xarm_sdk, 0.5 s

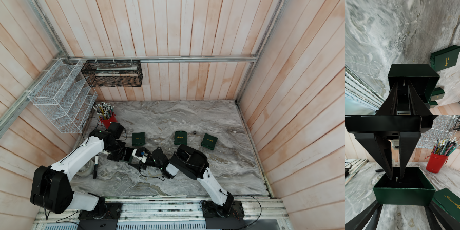R 255 169 69, 25 96 -11, 97 -24 9, 79. L 248 217 102, 8 -10 -99, 97 -23 10, 19. Camera -116 -65 913, 63 0 -78, -1 -100 -1
right.set_servo_cartesian([255.4, 168.9, 69.4, 141.5, -81.6, 114.0])
right.set_gripper_position(717)
left.set_servo_cartesian([248.4, 216.9, 102.4, 174.1, 4.4, 76.3])
left.set_gripper_position(172)

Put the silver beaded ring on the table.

right.set_servo_cartesian([255.5, 169.0, 69.5, 141.3, -81.6, 114.2])
right.set_gripper_position(681)
left.set_servo_cartesian([249.4, 211.4, 97.8, 174.2, 5.4, 74.8])
left.set_gripper_position(80)
